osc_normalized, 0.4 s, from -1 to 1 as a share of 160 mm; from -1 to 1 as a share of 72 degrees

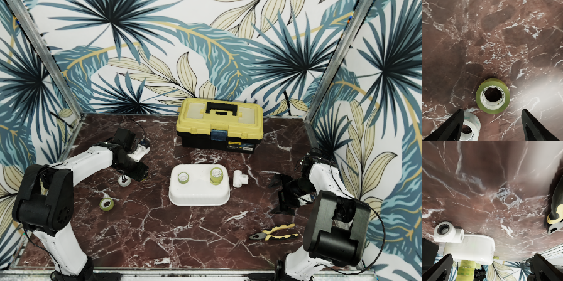R 259 -300 86, 8 50 -86, -100 4 -7, 89. L 387 210 49, 28 -13 -95, -47 -88 -2, 70. Camera -115 -58 883, 62 -2 -78, 0 -100 3

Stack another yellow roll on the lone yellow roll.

[0.000, 0.000, 0.000, 0.000, 0.000, 0.000, -1.00, -0.004, 0.002, -0.002, 0.001, 0.001, 0.000, -0.57]
